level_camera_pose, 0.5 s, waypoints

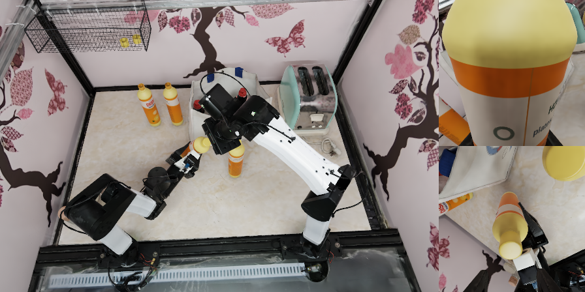R -33 661 401, -38 88 29, 44 45 -78, 46. L -104 809 451, 53 2 85, 73 50 -47, 46. Camera 962, -2 87 50, 100 2 0
R492665350462588529544545422046 L474702363553502585573550453046

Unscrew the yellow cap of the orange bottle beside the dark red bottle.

R487673353462588529544545422046 L474703363553502585573550453002
